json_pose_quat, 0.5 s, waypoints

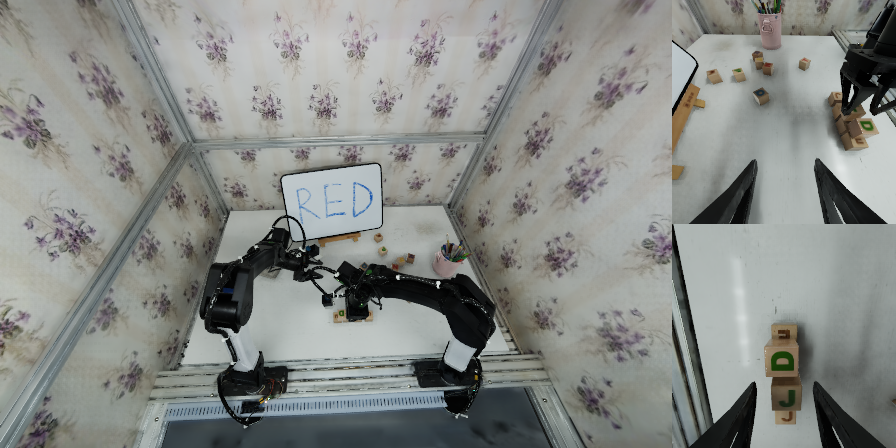R 188 -6 67, -1 24 -97, 100 0 0, 51. L 328 97 114, -1 -86 -51, -100 0 2, 52. Camera -141 53 910, 66 -2 -76, -4 -100 0
{"right": {"position": [0.188, -0.006, 0.067], "rotation": [0.085, -0.701, -0.704, -0.082], "gripper": 0.051}, "left": {"position": [0.328, 0.097, 0.114], "rotation": [0.354, 0.618, -0.611, 0.345], "gripper": 0.052}}

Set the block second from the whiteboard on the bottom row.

{"right": {"position": [0.234, -0.032, 0.123], "rotation": [0.073, -0.765, -0.632, -0.097]}}
